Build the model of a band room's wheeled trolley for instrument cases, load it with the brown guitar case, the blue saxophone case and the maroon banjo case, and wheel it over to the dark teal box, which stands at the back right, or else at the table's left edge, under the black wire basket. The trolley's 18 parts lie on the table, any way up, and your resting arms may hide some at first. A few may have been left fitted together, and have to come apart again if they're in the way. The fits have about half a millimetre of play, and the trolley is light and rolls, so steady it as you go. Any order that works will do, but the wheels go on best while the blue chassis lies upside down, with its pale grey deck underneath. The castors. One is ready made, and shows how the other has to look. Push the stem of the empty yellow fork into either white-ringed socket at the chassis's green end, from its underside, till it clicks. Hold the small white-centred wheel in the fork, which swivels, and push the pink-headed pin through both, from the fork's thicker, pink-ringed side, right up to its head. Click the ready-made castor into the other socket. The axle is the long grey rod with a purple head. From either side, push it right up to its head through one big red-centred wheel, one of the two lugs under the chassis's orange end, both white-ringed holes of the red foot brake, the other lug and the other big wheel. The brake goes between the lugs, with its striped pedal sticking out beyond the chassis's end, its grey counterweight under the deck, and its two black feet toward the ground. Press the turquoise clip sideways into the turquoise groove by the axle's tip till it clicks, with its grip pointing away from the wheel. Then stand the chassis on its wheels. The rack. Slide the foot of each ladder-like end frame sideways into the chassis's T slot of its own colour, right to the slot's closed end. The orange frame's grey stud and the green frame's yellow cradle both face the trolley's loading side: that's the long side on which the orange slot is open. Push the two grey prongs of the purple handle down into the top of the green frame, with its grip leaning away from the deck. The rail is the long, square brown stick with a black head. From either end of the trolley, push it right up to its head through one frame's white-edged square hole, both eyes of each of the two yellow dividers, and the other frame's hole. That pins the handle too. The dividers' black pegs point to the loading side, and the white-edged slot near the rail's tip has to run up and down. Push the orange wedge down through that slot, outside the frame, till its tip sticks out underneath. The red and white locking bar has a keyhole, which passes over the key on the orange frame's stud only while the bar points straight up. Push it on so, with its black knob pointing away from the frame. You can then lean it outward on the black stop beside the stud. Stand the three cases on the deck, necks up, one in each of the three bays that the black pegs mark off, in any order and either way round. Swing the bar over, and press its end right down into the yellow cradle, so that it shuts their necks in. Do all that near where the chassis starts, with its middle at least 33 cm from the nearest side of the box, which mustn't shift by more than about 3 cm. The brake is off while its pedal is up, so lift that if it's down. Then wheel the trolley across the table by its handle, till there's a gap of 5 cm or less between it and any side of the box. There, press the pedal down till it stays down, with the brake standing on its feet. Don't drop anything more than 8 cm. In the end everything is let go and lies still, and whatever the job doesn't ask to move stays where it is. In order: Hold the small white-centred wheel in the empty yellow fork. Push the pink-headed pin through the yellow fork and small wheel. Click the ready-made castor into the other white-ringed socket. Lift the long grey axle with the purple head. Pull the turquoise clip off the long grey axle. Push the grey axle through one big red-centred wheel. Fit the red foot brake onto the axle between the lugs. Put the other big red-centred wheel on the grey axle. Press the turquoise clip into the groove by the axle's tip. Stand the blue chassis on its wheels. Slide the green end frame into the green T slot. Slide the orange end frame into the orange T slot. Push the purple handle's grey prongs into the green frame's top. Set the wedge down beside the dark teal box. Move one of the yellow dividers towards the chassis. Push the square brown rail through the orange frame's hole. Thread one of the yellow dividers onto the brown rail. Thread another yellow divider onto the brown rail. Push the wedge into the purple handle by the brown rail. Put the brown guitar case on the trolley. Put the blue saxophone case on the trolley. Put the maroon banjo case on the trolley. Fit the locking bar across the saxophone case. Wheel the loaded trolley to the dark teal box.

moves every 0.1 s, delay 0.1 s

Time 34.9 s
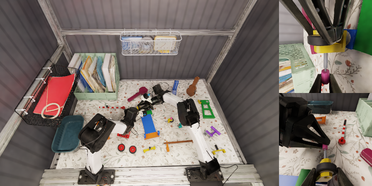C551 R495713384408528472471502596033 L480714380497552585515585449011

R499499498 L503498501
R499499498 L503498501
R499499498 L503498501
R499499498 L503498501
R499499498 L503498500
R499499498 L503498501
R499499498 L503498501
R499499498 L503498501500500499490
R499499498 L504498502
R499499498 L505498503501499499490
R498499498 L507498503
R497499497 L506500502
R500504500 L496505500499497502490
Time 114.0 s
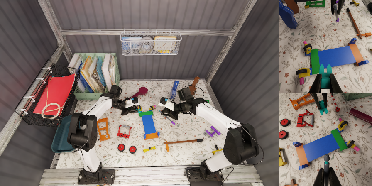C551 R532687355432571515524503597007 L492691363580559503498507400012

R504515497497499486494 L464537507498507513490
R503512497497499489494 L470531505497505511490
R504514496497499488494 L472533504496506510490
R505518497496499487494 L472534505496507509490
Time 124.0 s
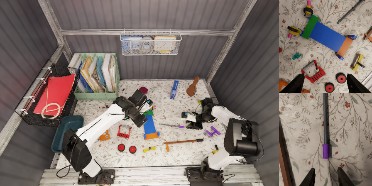C551 R577712348454588508517500599036 L498681340523594525566504425070

L501500481511474493500
L500501481512473491500
L500500485511476491500
L498500486512475489500
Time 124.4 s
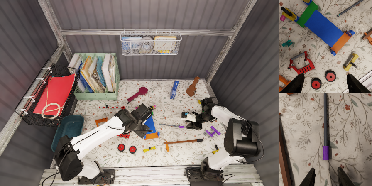C551 R576712348453588508517500599036 L498685329519593531577506436070

L498502486514473487500
L496501491513477488500
L498505491513478487500
L498509494514477486500
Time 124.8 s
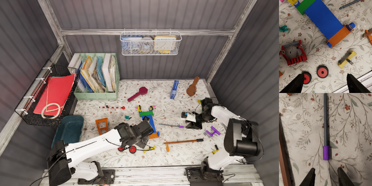C551 R576712348453588508517500599036 L496690319516590540588505452070

L497510494513479488500
L497513492513481488500
L497514495515481487500
L495516495515483487500
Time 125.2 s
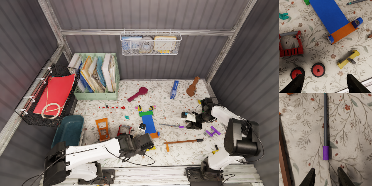C551 R576712348453588508517500599036 L494699312513587548593506465070

L492518494516484487500
L492516496516484485500
L492514497516486485500
L492509500514489487500
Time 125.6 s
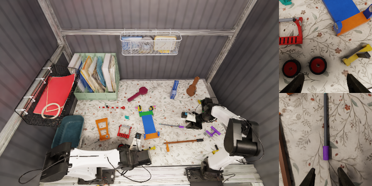C551 R576712348453588508517500599036 L490708306511582555596506472070

L494504503513492488500
L494502504511494490500
L495500504510496491500
L496499505509497492500
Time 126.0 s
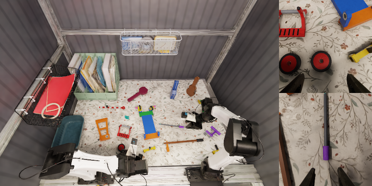C551 R576712348453588508517500599036 L486713304512578562597504476070

L497498505508497493500
L497498505508498493500
L497498504507498494500
L497499504507498495500
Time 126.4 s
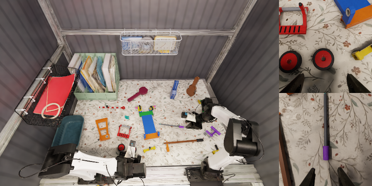C551 R576712348453588508517500599036 L485715303513576563597503476070

L498498504507498494500
L498497506507498495500
L498496507506498495500
L500494508506497495500
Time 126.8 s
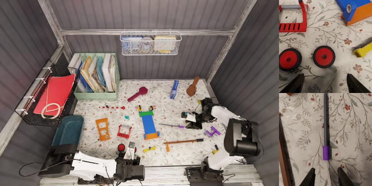C551 R576712348453588508517500599036 L484716302514576564597503475070

L500494507506497495500
L500494507506497495500
L500494507506498496500
L500495506505498496500
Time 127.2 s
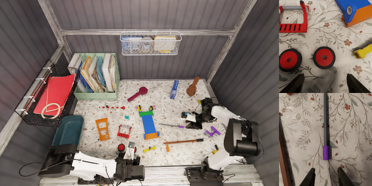C551 R577712348453588508517500599036 L484716302514574565597502476070

L501495504503499497500
L501497503
hold
hold
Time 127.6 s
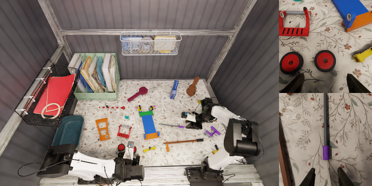C551 R577712348453588508517500599036 L484715304516572568597500478070

hold
hold
R497505505502501500500 L507504503500503499500
R495510510503502499500 L515507507500505496500
R491515510503501499500 L514511512500504497500
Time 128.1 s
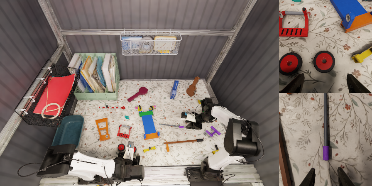C551 R576713348453588508516500599036 L485715305517571569597499477070

R491517510 L512513513500503498500
R492518507 L511513511499503499500
R495518505499502500500 L508511507498502499500
R496515503 L506509505498502500500
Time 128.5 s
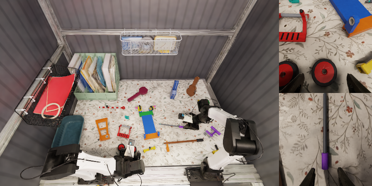C551 R573717349454588509516498599036 L486719309517569570597499477070

R497513503498501500500 L504509503497502500500
R497512501 L502510502497501501500
R497512501 L500511502497501502500
R497512500497501500500 L500511502497501502500
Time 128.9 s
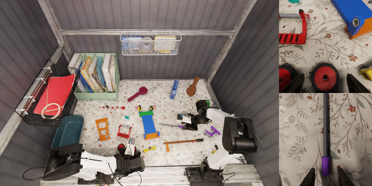C551 R572719349454588509515498599036 L486720311516569570598500478070

R498510500 L501509501497501501500
R499509501 L502506499497502500500
R500507501 L504504498497502500500
R500506501 L503504498497502500500
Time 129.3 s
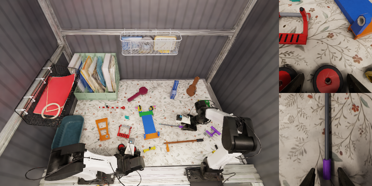C551 R571720348454588508515499599036 L485722312515570570598501478070

R500506501 L503504498497501500500
R500506501 L503504498497501500500
R500505501 L503503498
R500503501 L503502499
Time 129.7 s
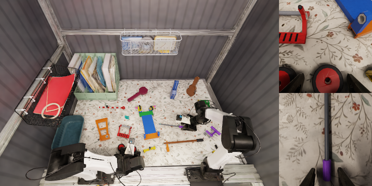C551 R571722348454588507516501599036 L485722311515571569597501478070

L503500499
L503500500
L502499500
hold
